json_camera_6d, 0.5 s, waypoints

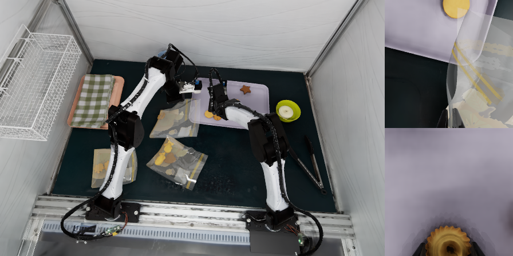R 130 -114 1128, 7 -20 98, 99 13 -4, 39. L -49 -116 1008, 30 41 86, 12 88 -46, 4. Camera 961, 2 -47 -88
{"right": {"position": [0.130, -0.114, 1.128], "rotation": [0.120, -0.971, -0.205, 0.991, 0.131, -0.041], "gripper": 0.039}, "left": {"position": [-0.049, -0.116, 1.008], "rotation": [0.946, -0.242, -0.218, 0.120, 0.881, -0.458], "gripper": 0.004}}

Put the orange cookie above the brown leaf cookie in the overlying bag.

{"right": {"position": [0.134, -0.120, 1.096], "rotation": [0.121, -0.972, -0.200, 0.990, 0.133, -0.047], "gripper": 0.036}, "left": {"position": [-0.050, -0.117, 1.006], "rotation": [0.944, -0.246, -0.220, 0.124, 0.882, -0.454], "gripper": 0.000}}
